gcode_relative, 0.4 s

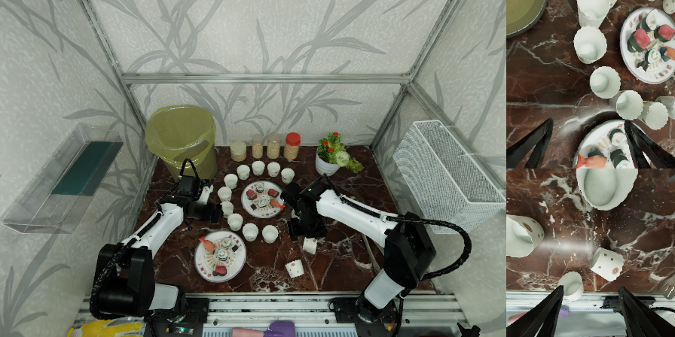R 206 -123 98, -9 -6 -99, 12 -99 5, 74. L 307 223 87, 36 -27 -89, -23 -95 20, 93. Camera -115 56 875, 63 0 -77, 0 -100 0

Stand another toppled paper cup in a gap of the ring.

T1 G91 G1 X-33.1 Y30.8 Z-1.0 A-1.4 B13.4 C-1.0 S74.4
T2 G91 G1 X4.1 Y28.1 Z4.2 A-3.1 B-13.2 C-6.5 S93.8
